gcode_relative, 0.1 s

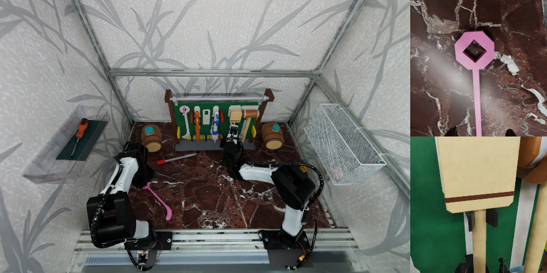R 453 -89 225, 97 -25 0, -25 -97 -2, 25. L 236 345 94, 4 1 -100, 73 -68 2, 35. Camera -116 67 883, 64 -1 -77, -1 -100 1

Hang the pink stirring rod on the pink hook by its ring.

T1 G91 G1 X0.0 Y0.0 Z0.0 A0.0 B0.0 C0.0 S25.9
T2 G91 G1 X0.4 Y0.2 Z-0.7 A-0.1 B-0.1 C0.1 S35.5
